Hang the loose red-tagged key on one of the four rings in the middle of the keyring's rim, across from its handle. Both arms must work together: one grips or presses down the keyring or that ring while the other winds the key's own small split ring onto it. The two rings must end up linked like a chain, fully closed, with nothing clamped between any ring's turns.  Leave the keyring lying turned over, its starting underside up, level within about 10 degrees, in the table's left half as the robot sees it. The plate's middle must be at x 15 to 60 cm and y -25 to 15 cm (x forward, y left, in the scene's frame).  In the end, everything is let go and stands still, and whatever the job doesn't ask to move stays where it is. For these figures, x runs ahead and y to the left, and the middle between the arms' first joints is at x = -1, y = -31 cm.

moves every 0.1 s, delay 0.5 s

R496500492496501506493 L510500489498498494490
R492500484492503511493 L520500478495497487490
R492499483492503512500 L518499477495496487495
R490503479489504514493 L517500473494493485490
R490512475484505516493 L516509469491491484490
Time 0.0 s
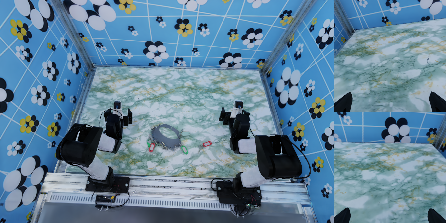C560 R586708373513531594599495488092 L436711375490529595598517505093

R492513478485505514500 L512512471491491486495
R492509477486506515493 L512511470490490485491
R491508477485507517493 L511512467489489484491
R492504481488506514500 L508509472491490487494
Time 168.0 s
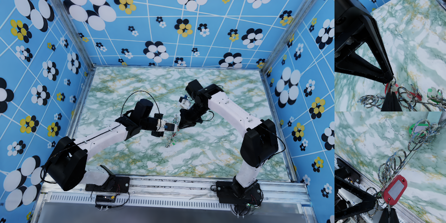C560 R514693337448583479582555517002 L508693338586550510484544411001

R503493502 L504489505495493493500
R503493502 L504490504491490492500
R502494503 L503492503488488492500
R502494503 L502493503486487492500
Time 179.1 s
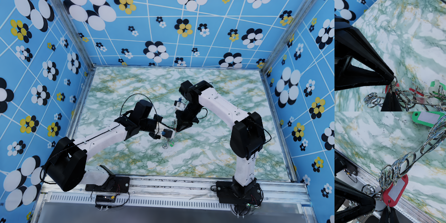C560 R511696334456582464584552518002 L506695336584554507470556423001

R487509491496497502500 L513479509510504492500
R487508491496497502500 L513479509510504492500
R487508491496497502500 L513479509509504492500
R487508491496497502500 L513479509509504492500
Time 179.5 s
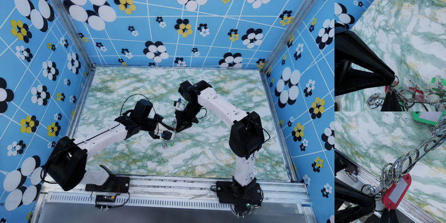C560 R511697334457582463584552517002 L506695336583555507466560428001

R489506492497498502500 L513479509508503492500
R491504494498498502500 L513479509507502491500
R492502495499499502500 L513479509506502491500
R494500497500500503500 L513479509505501491500
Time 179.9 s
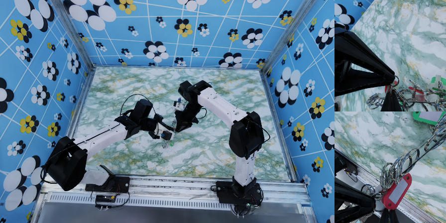C560 R511697334457582463584552517002 L506695336583555507466561428001

R495498498501500503500 L513479509504500491500
R497496500503501503500 L513479509504500491500
R498494502504501504500 L513479509504499490500
R499492503505502504500 L513479509504499490500
R501490505505502504500 L513479509504499490500
R501490506505502503500 L513480508503499491500
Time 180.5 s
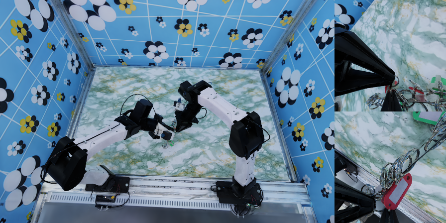C560 R511697334457582463584552517002 L506695336583555507466560428001

R502489507506502503500 L512482507502499491500
R502489508507503503500 L511483506501499492500
R503488509507503503500 L510484505501499492500
R503488510508503503500 L510486504500499493500
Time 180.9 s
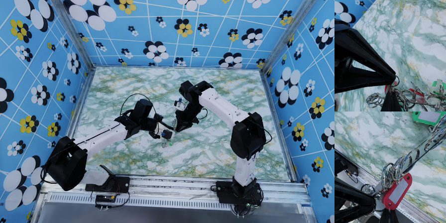C560 R512696335455582465583553517002 L507694337584554507469559426001

R502490508507502503500 L509488503500499494500
R503490509507503503500 L508489502499499494500
R503489511508503503500 L507490501498499494500
R503490510507503503500 L507491500499500495500
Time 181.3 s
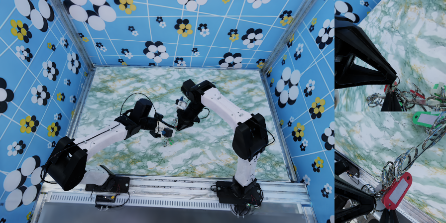C560 R512694336454583468583553516002 L508693338585551509473559424001

R502489511508503503500 L507492500499500495500
R503488512509503503500 L506493499498499495500
R502489511508503502500 L506494499498500496500
R502490511508502502500 L505495498498500497500
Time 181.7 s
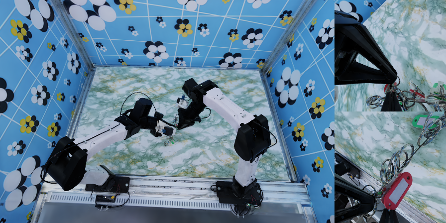C560 R513693337452583471583553516002 L508692339586550510476558422001

R501492509507501502500 L504497496
R501492509507501502500 L504497496
R501492509507501502500 L504498496
R501492509507501502500 L504497497
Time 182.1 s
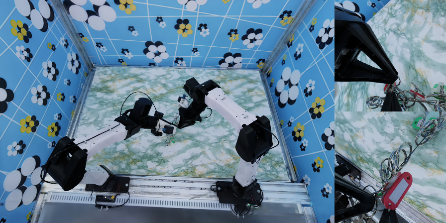C560 R514692337451583473583554516002 L509690340587548512479558421001

R500493509506501502500 L503498496
R499496508505501502500 L502500496
R497497507504501502500 L501502495
R497498507503500502500 L500503495
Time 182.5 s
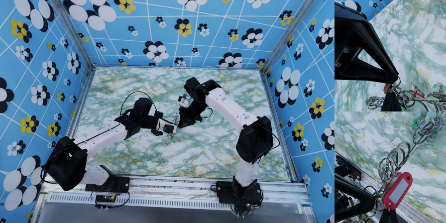C560 R514692337452584474583553516002 L509690340587547512480557420001

R497498506503500502500 L500503495
R497498506503500502500 L500503495
R497498506503500502500 L500503495
R497498505502500502500 L500503496
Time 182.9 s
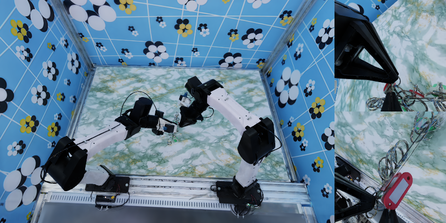C560 R515690338452584477583553517002 L510689340588546513481559421001

R497498505 L500503495
R497498505 L500503495
R497498505 L500503495
R497498504 L499503496
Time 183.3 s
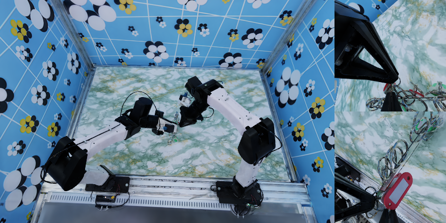C560 R515690338451584477583553517002 L510689341588546513481559421001

R497498504 L499503496
R498498503 L499503496
R498499503 L499503496
R498499503 L499503496
R498499503 L499503496
R498499503 L499503496
R498499503 L499503496
R498499503 L500503496
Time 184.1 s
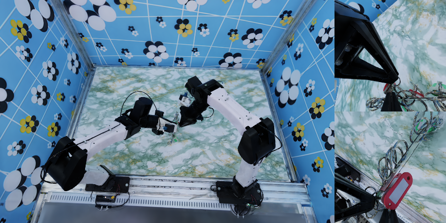C560 R515690338451584477583553517002 L510689341588546513481559421001

R499499502 L500504496
R499500502 L500504497
R499500502 L499504497
R499500502 L499504497
R498501499 L499504497
R497502497 L500504497
R497503497 L500504497
R497503497501500501514 L499504498
R497503497501500500512 L499504498
R498503495500500500506 L501501500
R501504488497500498500 L506486509508500495500
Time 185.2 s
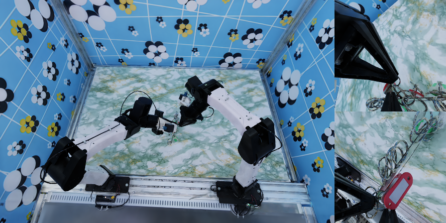C560 R514690338451584477583553517002 L509689341588546513481559421001

R503504485495500497500 L509479513511500493500
R504505485495500497500 L509479513511500493500
R504506488495500497500 L508480513510500493500
R503506490496500497500 L507481512509500494500
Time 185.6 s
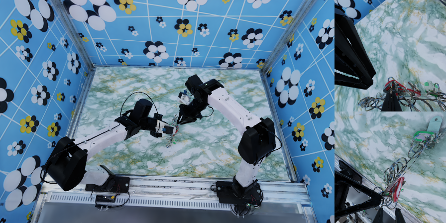C560 R513689342448584482581555520014 L507695337584553507477548416001

R501504493497500498500 L506483510508500495500
R500502494 L505486508506500496500
R500501496 L504488506505500497500
L503492504503500498500
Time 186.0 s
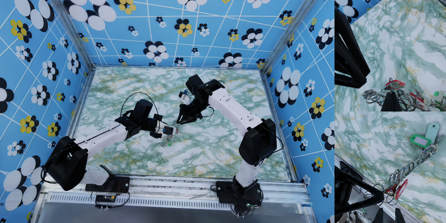C560 R514690340448584482582555518014 L508694338586551509478551417001

L501497502
hold
hold
hold
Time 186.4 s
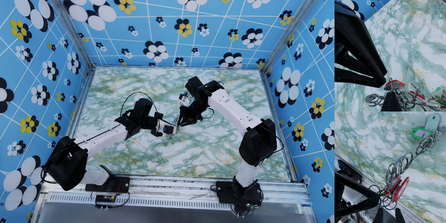C560 R514690339449584480582554517014 L509691339587548511479556420001

R504493502
R509486504
R512478507500499500505
R513472510502499501505
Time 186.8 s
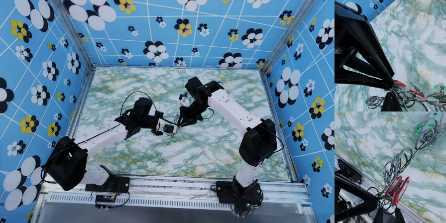C560 R514690339449584479583554517014 L509690340588547511480557421001

R511480510
R508492505
R504499502
R502499504
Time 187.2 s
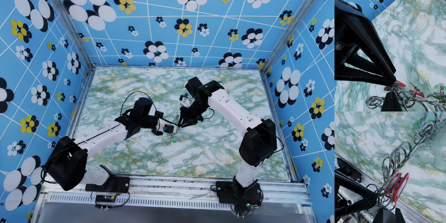C560 R515687338450584479583553517016 L509690340588547511480557421001

R501499506
R500501506
R499503504
R498504502
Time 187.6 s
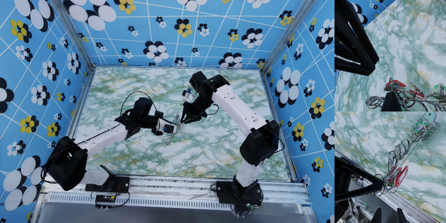C560 R518683339450584479583553517018 L509690340588547511480557421001

R498503502
R499501501
hold
hold
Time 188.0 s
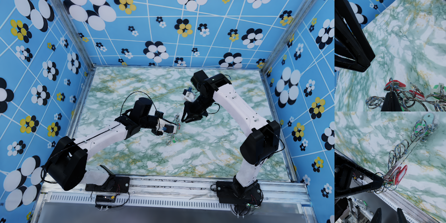C560 R518682340450584479582554518018 L509690340588547511480557421001

hold
L500500500494495498500
L500500500488492497500
L500500501483488495500
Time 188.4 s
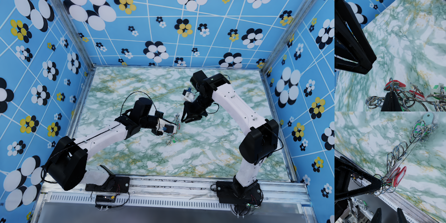C560 R518683340450584479583553518018 L509690340588547511480557421001

L499501501480486495500
L499502500479484495500
L498504500478484495500
L497505500477483495500
L496504501478482496500
L496503501478482496500
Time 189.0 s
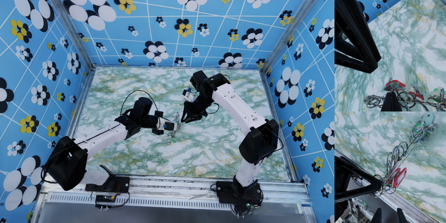C560 R518683340450584479583554518018 L510689340589545513489546412001

L496502501479482495500
L495501501479482495500
L495501501479482495500
L496500501485486496500
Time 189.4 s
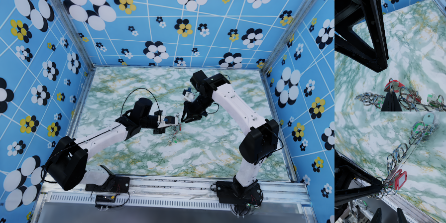C560 R518683340450584479582554518018 L510689340588545514503526403001

L496500501492489498500
L495501501497492499500
L495501500499494500500
L495500500500495500500
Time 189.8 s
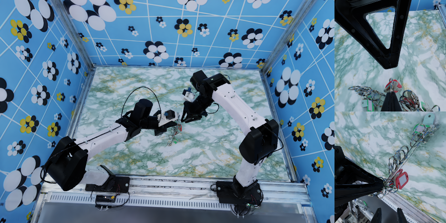C560 R518683340450584479582554518018 L510690340588545516515507401001

L496500500501496500500
L497499500501497500500
L498500501
hold
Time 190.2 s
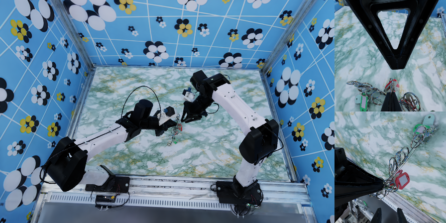C560 R518683340450584479582554518018 L510690341587545518521499402001

hold
hold
hold
hold
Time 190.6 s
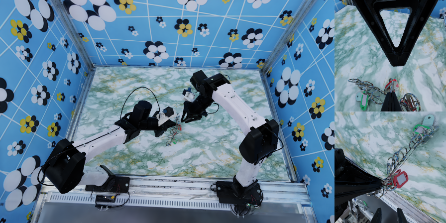C560 R518683340450584479582554518018 L509690341587545521524499403001

L500500500494496498500
L500500500488492497500
L500500501483488495500
L500500501480487495500
L499500502479486494500
L499501502478485494500
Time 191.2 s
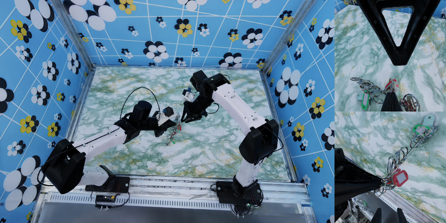C560 R518683340450584479582554518018 L509690341587545522525498403001

L499501501478485494500
L500501501477485495500
L500501501477485495500
L499501501477485495500
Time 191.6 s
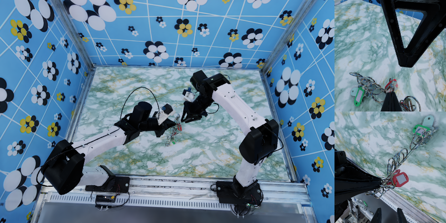C560 R518683340450584479582554518018 L509690341586546524537478410001

L499501501483489497500
L499501501489493498500
L499501501494496500500
L499501500496498501500
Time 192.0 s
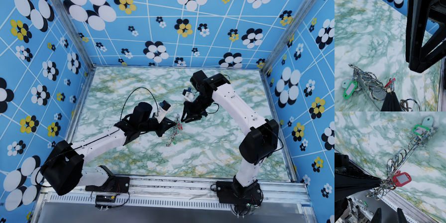C560 R518683340450584479582554518018 L509690341584547527547461421001

hold
hold
hold
L501498501
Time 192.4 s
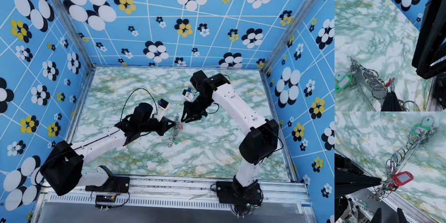C560 R518683340450584479582554518018 L509690341583547528552450431001

L501496501
L501495502
L501497501
hold
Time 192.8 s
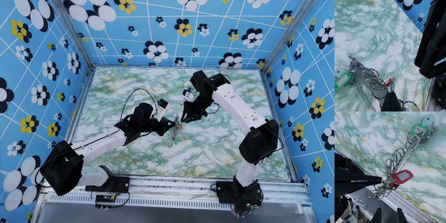C560 R518683340450584479582554518018 L508691341583549528553449433001

hold
hold
L501499500506503501500
L501499500511507502500
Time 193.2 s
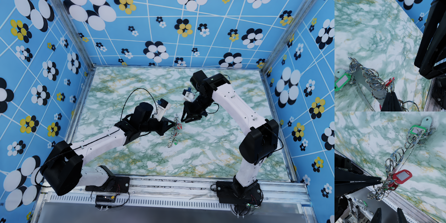C560 R518683340450584479582554518018 L509690341582549528553449433001

L501499500516510503500
L501499500518512504500
L501499499519513504500
L502499498520515503500
L502499498515512502500
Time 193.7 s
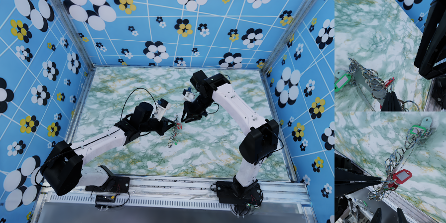C560 R518683340450584479582554518018 L509690341582549528553451431001

L502499499510508500500
L501500500506505499500
L501500500504504499500
L501501500503503499500
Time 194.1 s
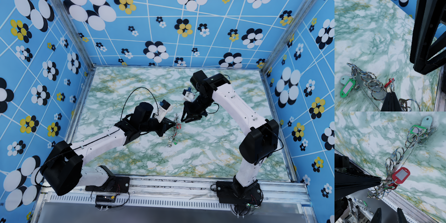C560 R518683340450584479582554518018 L509690341583549527547465419001

L501501500502503499500
hold
L500503500
L500504500
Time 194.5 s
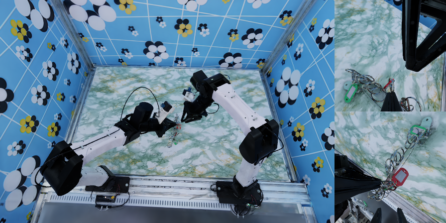C560 R518683340450584479582554518018 L509690340584548526543471414001

L499506499
L499506499
L499506499
L499505500
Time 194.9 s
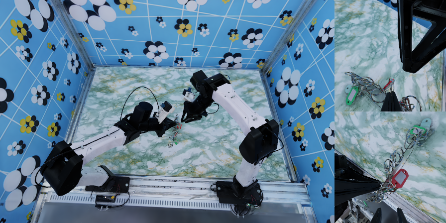C560 R518683340450584479582554518018 L510688341585546525540473412001

L499503500
hold
hold
hold
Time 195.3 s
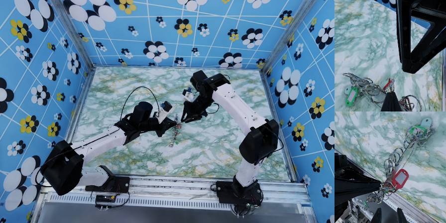C560 R518683340450584479582554518018 L510689341585546525540473412001

hold
R498507506500500500495
R497513511500500500495
R497514511500500500493
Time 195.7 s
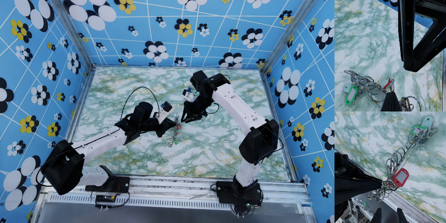C560 R518683340450584479582554518017 L510690341585546524540473412001

R495517514499500499494
R493519515498499499495
R491519515498499499495
R491513516
R491509513
R491508510
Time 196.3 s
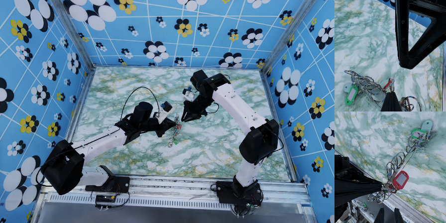C560 R518684342449584481582554518007 L510690341585546524540473412001

R492510508
R493512505
R493514503
R495515502
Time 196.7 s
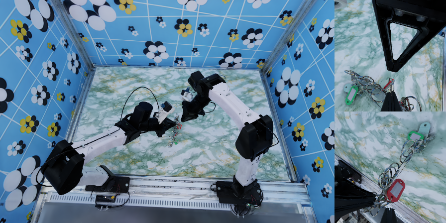C560 R516688344450584479583553517000 L510690341585546524540473412001

R496513502
R495510502
R496509501
R496509501
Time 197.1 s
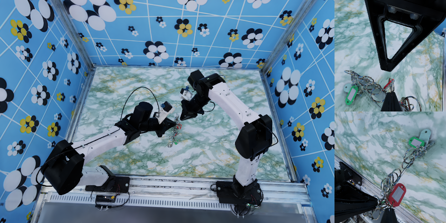C560 R516689346449584481582554518000 L510690341585546524540473412001

R496509501
R496509501
R497507500
R497502500
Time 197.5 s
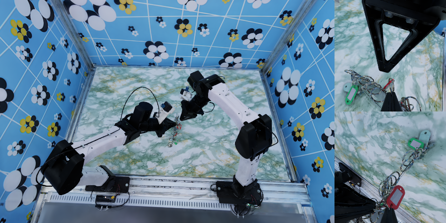C560 R515689346449584481582554518000 L509690340585547524540473413001

hold
hold
hold
hold
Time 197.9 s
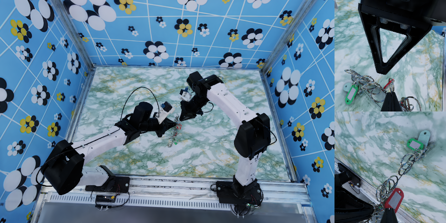C560 R515692346450584479583554517000 L509690340585547524540473413001

hold
R499500498
R497501497
R498500494
R501500492
R504499491
R506496491
R506491491
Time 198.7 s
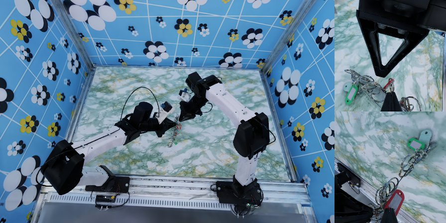C560 R514692346450584479583554517000 L509690340585547524540473413001

R506489490
R507489488
R508491488
R508491487
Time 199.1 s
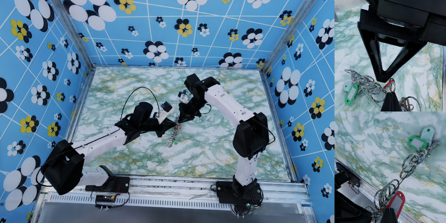C560 R514694344451584477583553517000 L509690340585547524540472413001

R508491489
R509488491
R511485493
R514483497
